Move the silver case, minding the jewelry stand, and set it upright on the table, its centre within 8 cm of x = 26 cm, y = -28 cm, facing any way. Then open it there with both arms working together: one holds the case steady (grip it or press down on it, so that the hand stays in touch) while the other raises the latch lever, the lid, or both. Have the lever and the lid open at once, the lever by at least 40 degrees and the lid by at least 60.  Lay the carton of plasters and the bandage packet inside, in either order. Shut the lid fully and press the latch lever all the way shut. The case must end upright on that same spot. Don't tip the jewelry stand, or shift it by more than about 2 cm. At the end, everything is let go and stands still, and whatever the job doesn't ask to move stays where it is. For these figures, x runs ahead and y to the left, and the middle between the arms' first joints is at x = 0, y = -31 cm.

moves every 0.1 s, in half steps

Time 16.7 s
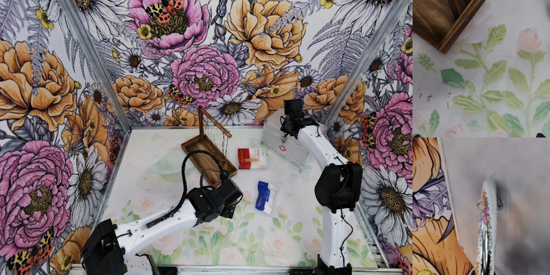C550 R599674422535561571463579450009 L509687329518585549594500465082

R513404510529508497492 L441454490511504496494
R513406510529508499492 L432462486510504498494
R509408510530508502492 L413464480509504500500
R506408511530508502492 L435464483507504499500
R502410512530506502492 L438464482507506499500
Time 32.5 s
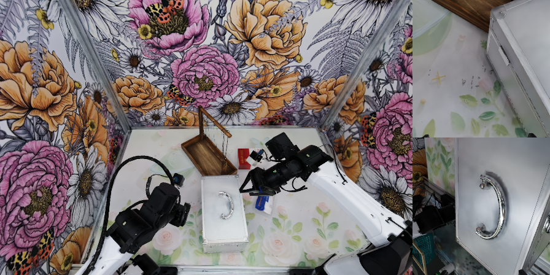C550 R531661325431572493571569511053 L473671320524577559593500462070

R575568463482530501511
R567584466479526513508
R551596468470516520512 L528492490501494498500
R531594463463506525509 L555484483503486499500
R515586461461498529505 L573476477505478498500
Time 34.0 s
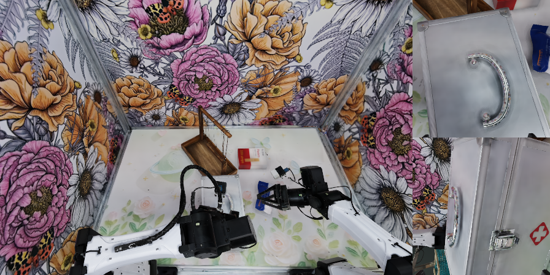C550 R545680326407536510537592516087 L508662309513574566599497484070

R505558448453490528508 L505490498508474508500
R507560449450492524500 L510488498508478508500
R508562447447492523500 L509494495509482510500
R507558444447492521500 L500498496508486512500
R506556446446492518500 L494498499508488512500
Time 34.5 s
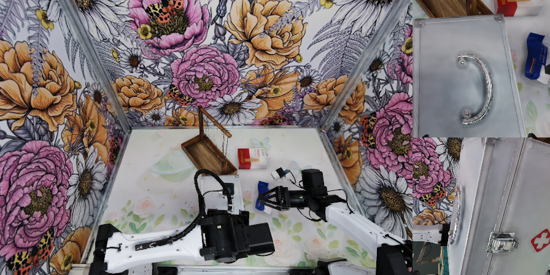C550 R546682327404526509527594521092 L514660308508573568600495494070

R506556446445494517500 L493498501508488512500
R507556444443494517500 L495498502508490512500
R508558442441494516500 L497498501507490514500
R507558444441494516500 L496500500507492514500
R505556443442494514500 L490500502507494514500
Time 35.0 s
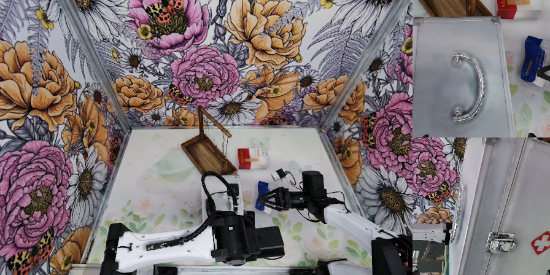C550 R546683327403521508522595522092 L517658307506573568600494498070

R505552443441494510500 L483502504507496514500
R506550446442494508500 L481502505505496513500
R506550446440494507500 L482502505505496513500
R506550446440494507500 L485502504505498513500
R506550446440494507500 L485504504505498513500
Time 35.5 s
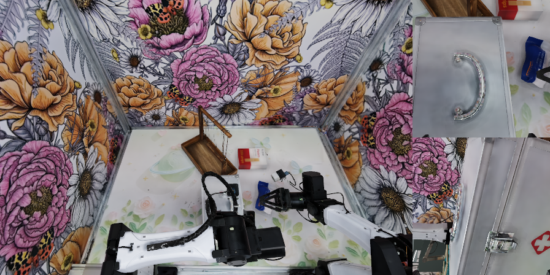C550 R546684327402520508521595522092 L516658307505573568600494499069

R505548448442494508500 L485506504507498514500
R505548448442494508500 L484506506507498514500
R505548448442494508500 L484506506507498514500
R505548448442494508500 L484506506505498513500
R505548448442494508500 L484506506505498513500
R504546450445496507500 L484506506505498513500
R504532456455496504500 L484506506505498513500
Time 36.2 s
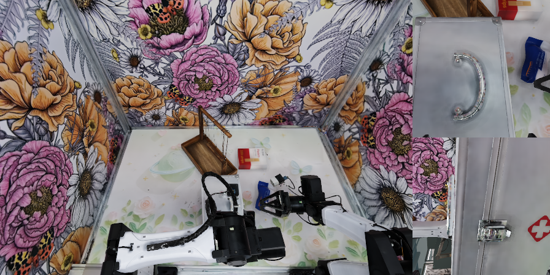C550 R547688323402518504518598510092 L516658307505573569600494499069

R503518468466498503500 L484508506505498513500
R501510477473498501500 L485508504505498513500
R502510479476498500500 L489506504504498511500
R502512481476498500500 L490506502502498510500
R502510481478498499500 L492506503503500508500
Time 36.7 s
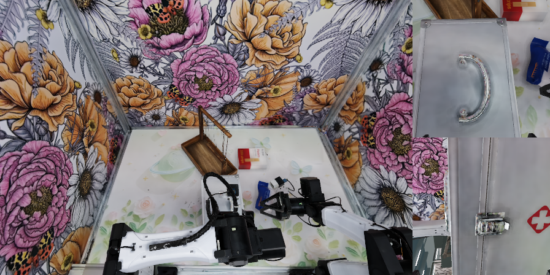C550 R547689322402518502518598505092 L515659307502572569600497500069

R501508483480498500500 L493504501503500508500
R500506485482500501500 L493502501502500505500
R501506487485500500500 L493502501502500505500
R502506486485500500500 L493502501502500505500
R501508483483498499500 L493502501502500505500
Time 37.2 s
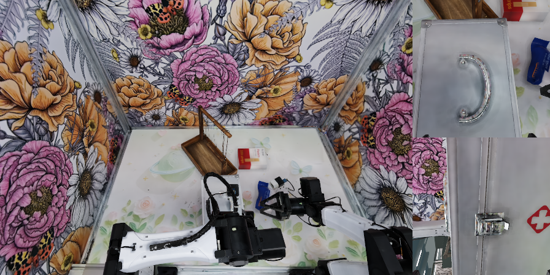C550 R547689322402518503518598505092 L515659307502572570600498500069

R501508483483498499500 L493502501502500505500
R501508483483498499500 L493502501502500505500
R500506485483498499500 L496502500
R502506486485500500500 L496504500
R501506487485500500500 L498504499
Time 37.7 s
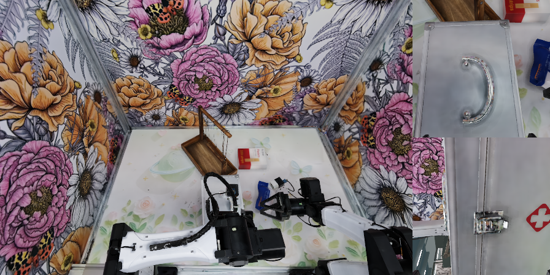C550 R547689322402518502518598505092 L515658307501571570600499500069

R501506487485500500500 L500504500
R502506486483500499500 L500504500
R500506485482498501500 L500504500
R500506485482498501500 L500504500
R500506485482500501500 L505528518495498502495
R502506486483500499500 L510550537490498502495
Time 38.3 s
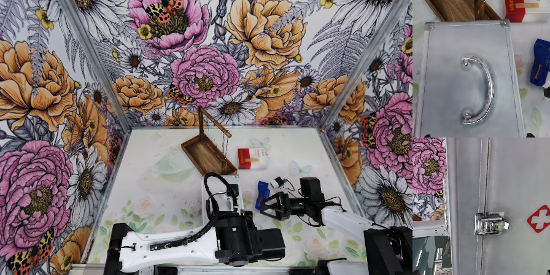C550 R547689322402518502518598505092 L515659308501571570600500500067

R500506485483498499500 L513550536491498500495
R501508483483498499500 L521558542486498498495
R501508483483498499500 L530560541483500493495
R502506486485500500500 L527554533483502493495
R502506486485500500500 L529560534483502493495
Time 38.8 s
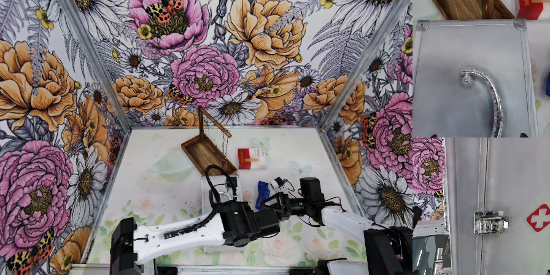C550 R547689322402518502518598505092 L515670318494575566600503505057

R501506487485500500500 L533564534483502493495
R502506486483500499500 L531568529486502492495
R502506486483500499500 L524568519488502493495
R500506485483500499500 L524560506491506492495
R500506485483500499500 L524554504493504491495
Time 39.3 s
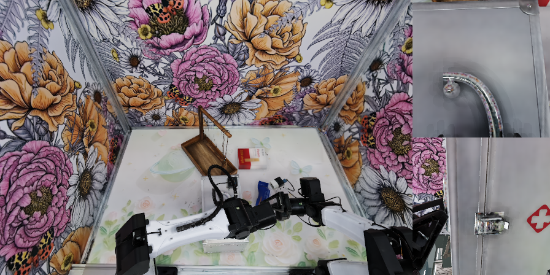C550 R547689322402518502518598505092 L516681322493577563600505505048

R500506485483498499500 L522538505494504489495
R500508485485498500500 L516528503493502491495
R500508485485498500500 L510528498491502496495
R502506486485498500500 L504526495490502498495
R502506486485498500500 L502526494489502500495
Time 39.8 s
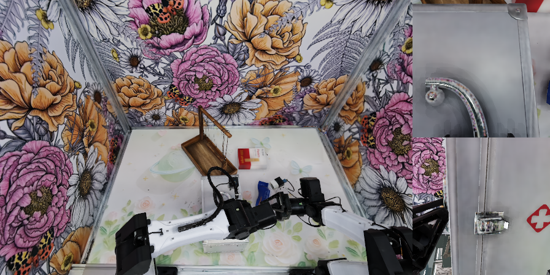C550 R547689322402518502518598505092 L519682323497576565600500505039

R502506486485500500500 L501526494489502500495
R501506487483500499500 L501526492487502501495
R501506487482500501500 L501526492487504501495
R502506486482500501500 L501526492487502501495
R502506486483500499500 L503526493487502499495
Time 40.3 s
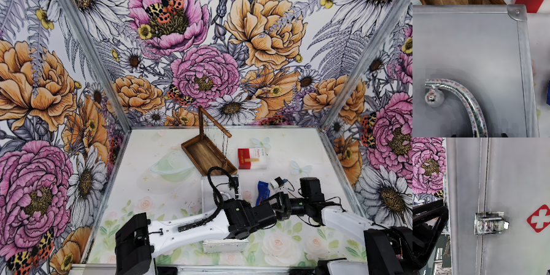C550 R547689322402518502518598505092 L519682323497576565600500504030

R500506485483498499500 L501526492487502499495
R500506485483498499500 L501526492487502499495
R500506485485500500500 L501526492487502499495
R501506487485500500500 L501526492487502499495
R501506487485500500500 L502526490487502501495
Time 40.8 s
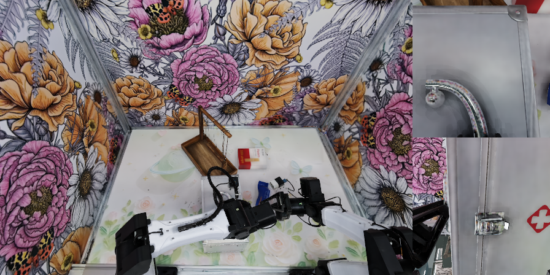C550 R547689322402518502518598505092 L518682324497576565600500504021

R501508483483498499500 L502526490487502501495
R501508483483498499500 L502526490487502499495
R500506485483498499500 L504526491487502499495
R500506485483500499500 L504526491487502499495
R501506487485500500500 L502526490487502499495
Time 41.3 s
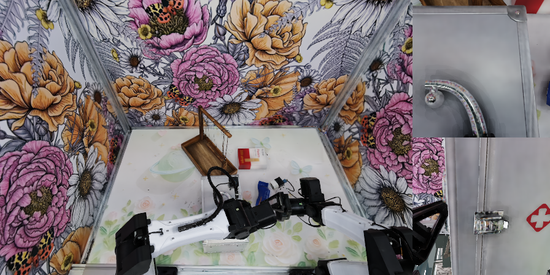C550 R547689322402518502518598504092 L519682324497575566600500504013

R501506487485500500500 L502526490487502499495
R500506485485498500500 L500526491487502501495
R500506485483498499500 L500526491487502501495
R500506485483498499500 L500526491487502501495
R500506485483500499500 L500514491488502493509
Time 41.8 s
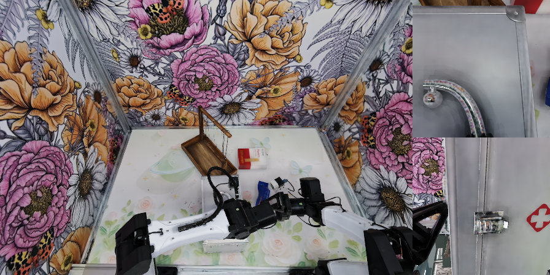C550 R547689322402518502518598504092 L519682324497575566600500504011

R501506487485500500500 L500500491487502486500
R501506487485500500500 L498492490488504477500
R500506485485498500500 L495482491489504469500
R500506485483498499500 L491476490490504467500
R500506485483498499500 L489470491491504470500
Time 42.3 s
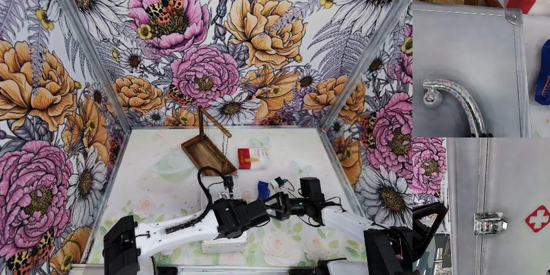C550 R547689322402518502518598505092 L518680323507577563599488504011

R500506485483498499500 L487466494494504478500
R502506486485500500500 L484464497496502485500
R501506487485500500500 L478468499499502497500
R501506487485500500500 L475474498499502508500
R502506486485500500500 L474476500498502514500
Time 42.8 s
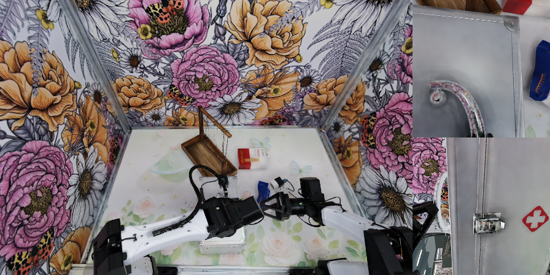C550 R547689322402518502518598505092 L515677322510578562599484504011

R500506485483500499500 L470474500498502519500
R500506485483498499500 L469480502499502523500
R500506485483498499500 L466486503499500528500
R500506485485498500500 L466492503499500528500
R501506487485500500500 L469496502499500523500
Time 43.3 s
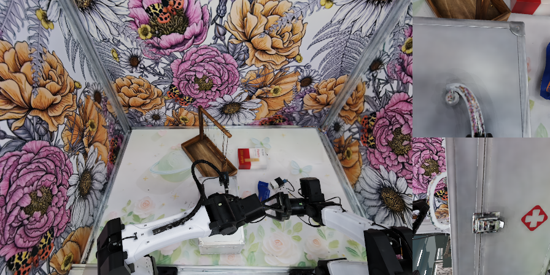C550 R547689321402518502518598504092 L513674322503579561600493504010

R501506487485500500500 L473498501499500517500
R501506487485500500500 L480500500499500513500
R500506485485498500500 L488498502499500508500
R500506485483498499500 L495496502
R500506485483498499500 L498494504
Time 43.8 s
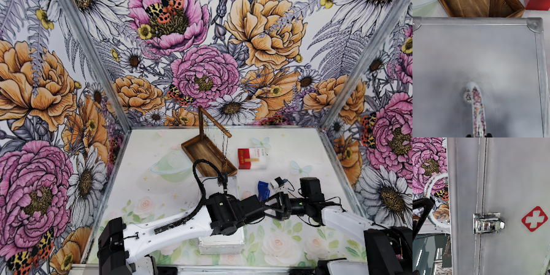C550 R547689322402518502518598505092 L509674322497579561600501504010

R500506485483500499500 L502492505
R502506486485500500500 L505492504
R501506487485500500500 L505492504
R500506485485498500500 L507492505
R500506485485498500500 L507492505
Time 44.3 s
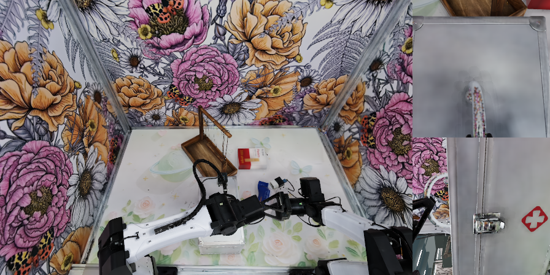C550 R547689322402518502518598505092 L509675321496580560600502504010

R500506485483498499500 L507492505
R500506485483498499500 L507490505
R500506485483500499500 L507490505
R501506487485500500500 L507490505
R501506487485500500500 L507490505
R500506485485498500500 L507490505
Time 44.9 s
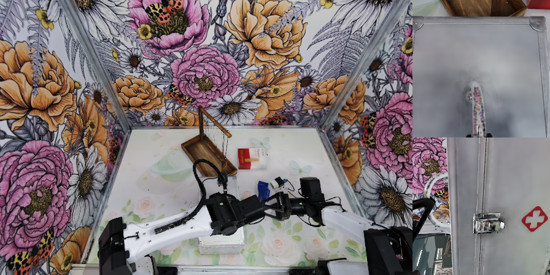C550 R547689322402518502518598505092 L509674321496580561600502504010

R500506485483498499500 L507492505
R500506485483498499500 L505496504
R500506485483498499500 L503498503
R502506486485500500500
R501506487485500500500
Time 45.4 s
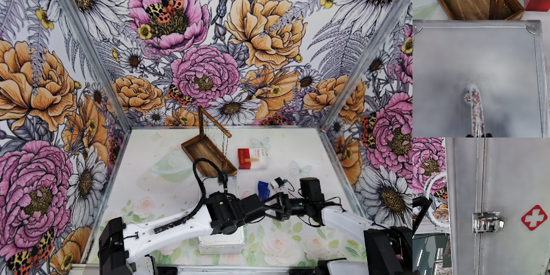C550 R547689321402518502518598504092 L509674322497579561600501504010

R501506487485500500500
R502506486485500500500
R500506485483500499500
R500506485483498499500
R500506485483498499500
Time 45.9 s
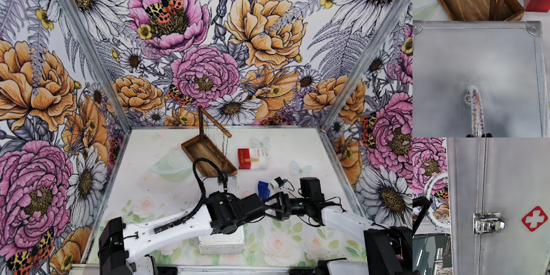C550 R547689322402518502518598504092 L509673322497579561600501504010

R500506485485498500500 L500502500500502500514
R501506487485500500500 L500502500501502498511
R501506487485500500500 L500502500501500498505
R501506487485500500500
R500506485483500499500
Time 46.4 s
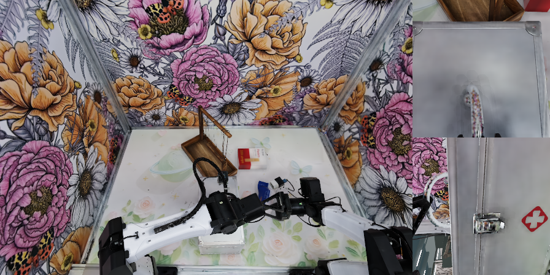C550 R547689322402518502518598505092 L509673322497579561600501503022

R500506485483498499500
R500508485483498499500 L498508499507500499500
R500506485485498500500 L496512498513502499500
R502506486485500500500 L493516497520502500500
R502506486485500500500 L493510497525502498500
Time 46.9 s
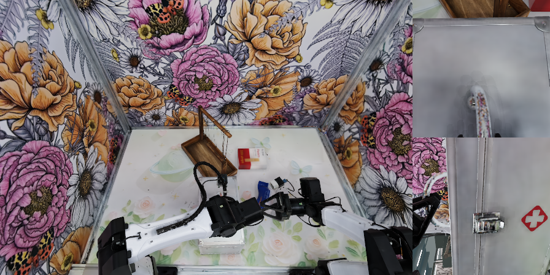C550 R547689322402518502518598505092 L508677322495577564600504503022

R502506486485500500500 L499496497520502494500
R500506485483498499500 L502488501517500492500
R500506485483498499500 L503486503510498491478
R500506485485498500500 L500488500507498494478
R500504489487500501500 L496492498504500495493
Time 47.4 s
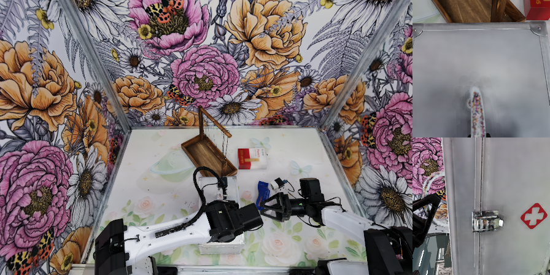C550 R547689321402518502518598503092 L508677323497573569600502503008

R500504489488500502500 L496492498503500497492
R500504489488500502500 L496492498503500497492
R501504487488498502500 L510478502509500489492
R501504487487498501500 L525464507514500482492
R501504487487498499500 L536456511516500479492
